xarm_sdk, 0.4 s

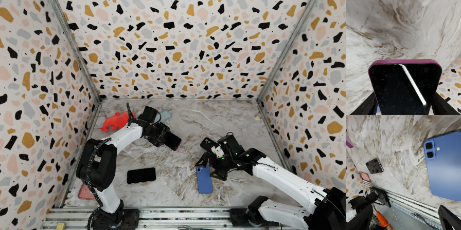R 174 -93 129, 9 61 -79, -27 -75 -61, 94. L 360 91 115, 26 -53 -81, 68 -49 54, 71. Camera -136 61 893, 64 -1 -77, -1 -100 1
right.set_servo_cartesian([174.4, -93.1, 128.9, -142.2, 5.5, -15.5])
right.set_gripper_position(846)
left.set_servo_cartesian([360.1, 91.4, 114.7, 146.4, 13.6, 45.5])
left.set_gripper_position(645)

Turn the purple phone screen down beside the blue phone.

right.set_servo_cartesian([185.3, -67.1, 157.3, -118.9, 9.6, -11.7])
right.set_gripper_position(850)
left.set_servo_cartesian([313.6, 47.5, 155.2, 122.4, 12.7, 26.4])
left.set_gripper_position(553)
